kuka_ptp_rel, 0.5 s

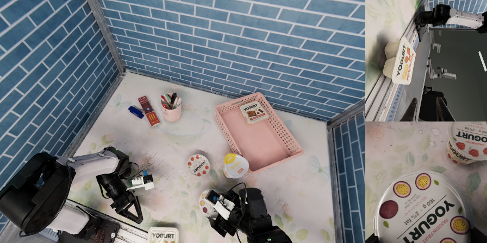R joints 30 72 37 -28 -23 -38, 207 -113 69, 16 53 -83, 96 -29 0, 86. L joints -10 100 38 -87 69 61, 90 127 119, -47 -86 -18, -9 -16 98, 26. Camera 153 -2 752, 45 15 -88, 32 -95 0

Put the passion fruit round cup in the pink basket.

R: PTP_REL {A1 -12.42, A2 11.24, A3 32.69, A4 -24.01, A5 -2.64, A6 -7.98}
R: GRIP(44.5)
L: GRIP(26.4)
